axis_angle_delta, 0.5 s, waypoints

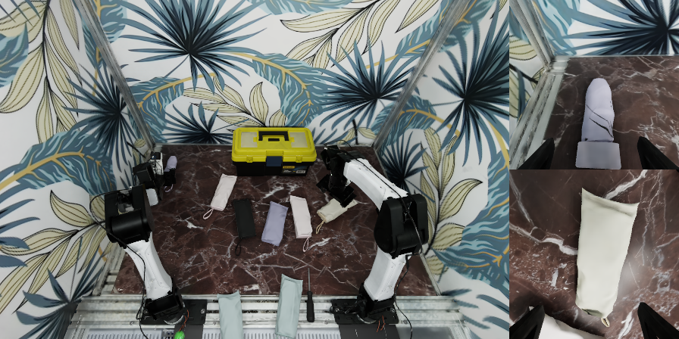R 369 -260 103, 9 -19 -98, -76 -65 6, 87. L 530 446 64, 89 5 -46, 4 -100 -3, 78. Camera -110 61 881, 62 -1 -78, 0 -100 1

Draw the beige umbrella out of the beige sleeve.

right position: 1.3 -5.0 -0.9; rotation: 0.15 -0.30 -0.94 8.4; gripper: 8.8
left position: -0.9 -0.2 1.5; rotation: -0.39 0.92 0.01 4.2; gripper: 7.8
